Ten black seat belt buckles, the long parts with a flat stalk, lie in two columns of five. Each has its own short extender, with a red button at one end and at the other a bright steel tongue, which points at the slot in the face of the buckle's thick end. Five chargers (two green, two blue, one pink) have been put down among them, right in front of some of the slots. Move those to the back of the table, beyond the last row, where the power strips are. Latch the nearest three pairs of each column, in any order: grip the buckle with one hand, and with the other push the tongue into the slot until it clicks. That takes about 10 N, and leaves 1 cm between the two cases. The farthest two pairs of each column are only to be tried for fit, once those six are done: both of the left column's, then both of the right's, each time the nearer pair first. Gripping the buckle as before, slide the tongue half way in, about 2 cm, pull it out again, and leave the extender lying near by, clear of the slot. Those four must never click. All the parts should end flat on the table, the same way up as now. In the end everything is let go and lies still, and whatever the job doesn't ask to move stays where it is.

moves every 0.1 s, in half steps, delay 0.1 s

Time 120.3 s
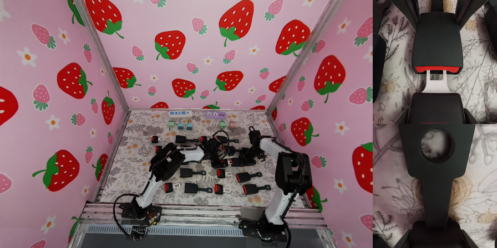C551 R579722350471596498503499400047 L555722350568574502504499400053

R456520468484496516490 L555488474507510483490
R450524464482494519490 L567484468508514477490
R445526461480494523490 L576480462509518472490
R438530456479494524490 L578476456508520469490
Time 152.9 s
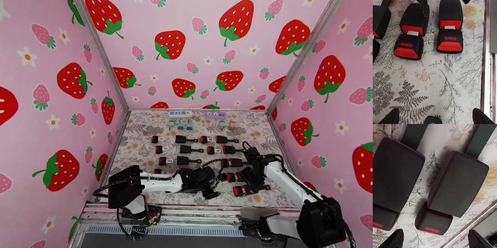C551 R574709311495600493553496415068 L534706309569571513517501402077

R454486493507470500500 L427502497
R453486495507468500500 L426502499
R455488496507470500500 L432504498499504502500
R455488496507468500500 L428506496499504504500
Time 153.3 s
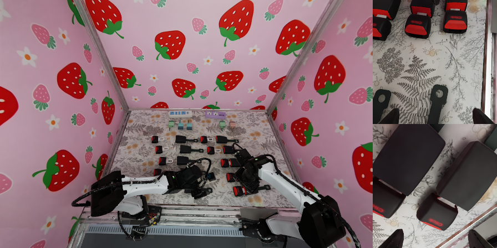C551 R569708311502600496566496425068 L521705310569571514519501402077

R452490497508464498500 L425508493498504506500
R457492496507468500500 L432510493498504506500
R455492496507466500500 L430512494497504505494
R455492496507464500500 L426514492496506507494
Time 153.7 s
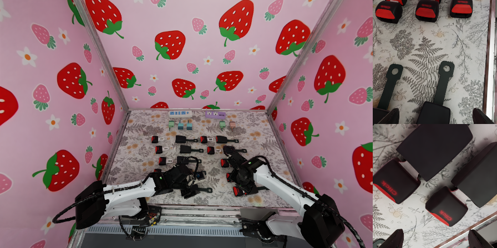C551 R564707311507600504578497437068 L509704311569570516521502402076

R457494496506466502500 L432514491496506507500
R453494495507462500500 L430512487496508507500
R453494495510458499500 L426514484496510507500
R457494493506466502500 L441516484494510508500
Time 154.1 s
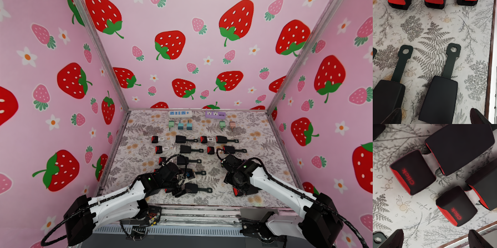C551 R559707312510599511588497452068 L497704312569570519524502403072

R456494494508464503500 L441516480493512507500
R454496493509458501500 L440514479493512507500
R445496492513450502500 L435516483491510506500
R442498490513446502500 L439518476491512506500
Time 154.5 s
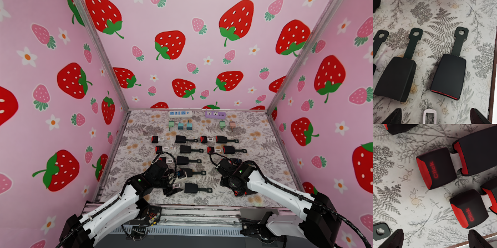C551 R553706312510597521595497469068 L486705313567571521526503404072

R446500491515446503500 L450516471492516504500
R448500492515446503500 L452516471491516503500
R448498492516446506500 L457520471492516502500
R443494491517444507500 L458522472493516500500
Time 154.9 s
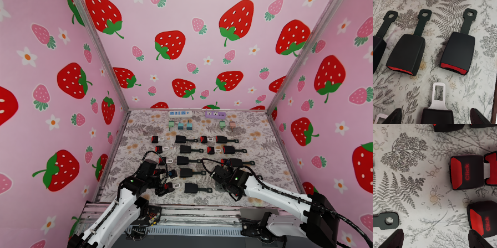C551 R545707312505594533600495498068 L474707314564573523529504404072

R441494492518444509500 L464526471494518498500
R439494491517442511500 L466532472492518497500
R438494492517442514500 L484522473493518496500
R435492493516440516500 L502510475494520494500
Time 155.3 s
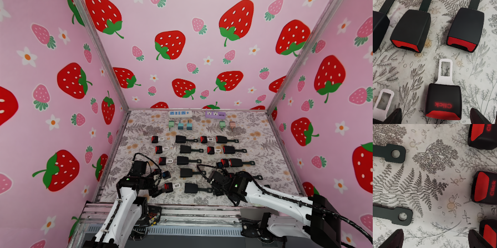C551 R540707312497591542598494520068 L466711313562575522530503405072

R433490492517440518500 L513496480498518492500
R429488491517438518500 L513494484496512492500
R426488489516436523500 L513494484494508491500
R421486488513434523500 L513496484491508492500
